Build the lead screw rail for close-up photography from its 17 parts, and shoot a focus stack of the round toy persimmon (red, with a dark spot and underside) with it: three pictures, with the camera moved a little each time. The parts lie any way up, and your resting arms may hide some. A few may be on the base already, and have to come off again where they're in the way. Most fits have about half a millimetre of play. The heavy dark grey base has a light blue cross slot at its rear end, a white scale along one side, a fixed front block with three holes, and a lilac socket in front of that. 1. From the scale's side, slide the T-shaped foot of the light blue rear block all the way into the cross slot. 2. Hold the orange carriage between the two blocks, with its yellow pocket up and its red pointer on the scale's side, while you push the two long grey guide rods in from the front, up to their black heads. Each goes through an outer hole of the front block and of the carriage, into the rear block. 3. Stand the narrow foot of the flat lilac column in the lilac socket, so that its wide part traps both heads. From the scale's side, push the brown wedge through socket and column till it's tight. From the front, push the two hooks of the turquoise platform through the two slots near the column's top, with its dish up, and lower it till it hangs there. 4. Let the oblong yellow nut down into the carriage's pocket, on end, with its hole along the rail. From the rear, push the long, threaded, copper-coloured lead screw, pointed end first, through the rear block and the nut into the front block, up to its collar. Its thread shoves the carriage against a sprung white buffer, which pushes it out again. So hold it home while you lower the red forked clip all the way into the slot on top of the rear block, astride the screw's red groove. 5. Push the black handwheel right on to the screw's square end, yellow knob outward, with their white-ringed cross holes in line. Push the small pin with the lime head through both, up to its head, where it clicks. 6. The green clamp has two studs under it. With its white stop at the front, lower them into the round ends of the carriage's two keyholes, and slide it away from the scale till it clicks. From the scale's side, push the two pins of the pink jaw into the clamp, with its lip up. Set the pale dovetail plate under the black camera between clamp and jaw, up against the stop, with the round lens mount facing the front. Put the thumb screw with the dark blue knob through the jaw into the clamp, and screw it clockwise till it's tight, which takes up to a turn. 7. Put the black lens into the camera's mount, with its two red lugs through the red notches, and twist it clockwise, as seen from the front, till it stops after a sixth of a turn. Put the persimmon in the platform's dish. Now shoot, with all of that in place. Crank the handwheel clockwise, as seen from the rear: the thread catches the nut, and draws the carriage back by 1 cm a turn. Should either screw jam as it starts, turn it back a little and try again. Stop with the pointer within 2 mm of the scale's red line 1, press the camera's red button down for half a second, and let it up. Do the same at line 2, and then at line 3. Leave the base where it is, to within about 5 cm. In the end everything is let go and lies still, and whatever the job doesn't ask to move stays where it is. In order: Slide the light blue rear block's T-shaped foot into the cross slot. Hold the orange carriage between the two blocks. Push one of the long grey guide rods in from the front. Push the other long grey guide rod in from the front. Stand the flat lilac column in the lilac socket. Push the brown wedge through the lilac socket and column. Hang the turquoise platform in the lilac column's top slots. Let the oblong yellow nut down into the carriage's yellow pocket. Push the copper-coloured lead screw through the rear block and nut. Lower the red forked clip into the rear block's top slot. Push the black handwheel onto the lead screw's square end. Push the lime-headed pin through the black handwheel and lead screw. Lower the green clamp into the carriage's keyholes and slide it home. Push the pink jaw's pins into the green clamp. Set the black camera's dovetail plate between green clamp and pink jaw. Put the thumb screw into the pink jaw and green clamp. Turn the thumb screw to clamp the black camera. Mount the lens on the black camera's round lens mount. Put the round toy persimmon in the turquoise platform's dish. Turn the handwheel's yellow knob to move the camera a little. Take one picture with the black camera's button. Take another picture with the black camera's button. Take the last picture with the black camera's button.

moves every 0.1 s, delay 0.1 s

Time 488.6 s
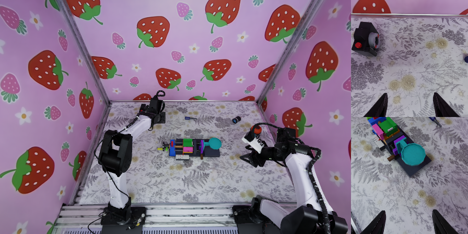C550 R583678341447574541563502577063 L470693413500575566600501500061

L474497533507506499500
L473499532506507499500
L473500531506507499500
L473500531507507500500
L475501528507506500500
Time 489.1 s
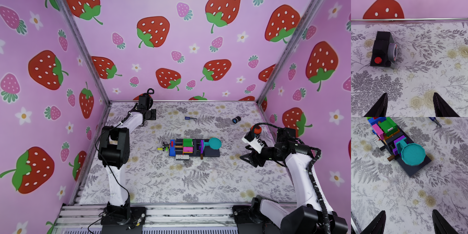C550 R583678341447574541563502577063 L455698423500575567600502498061

L479501526507506500500
L484499524507506499500
L488496522507506499500
L493493519507505499500
L495493517506505499500
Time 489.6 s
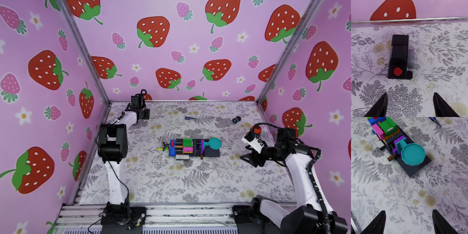C550 R583678341447574541563502577063 L446703428500574567600504496061

L497493516506504499500
L498494516506504499500
L497495515506503498500
L497495515506503498500
L497495515506503498500
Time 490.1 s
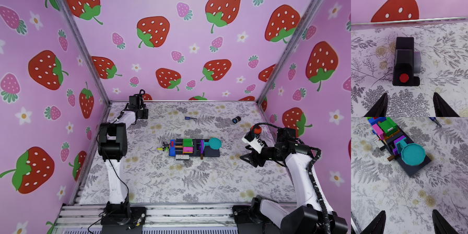C550 R583678341447574541563502577063 L444705430501574567600504495061

L497494515506503499500
L499491514506503499500
L501490512506503498500
L502489511506503498500
L502489510506503498500
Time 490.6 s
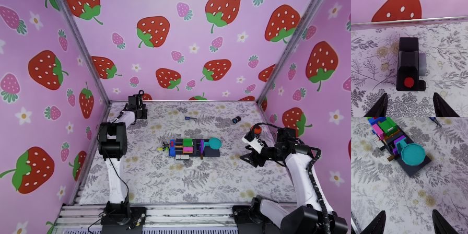C550 R583678341447574541563502577063 L443706432501574567600504494061

L502489510506503498500
L502489510505502498500
L502490509505502499500
L502493506503501499500
L501497503
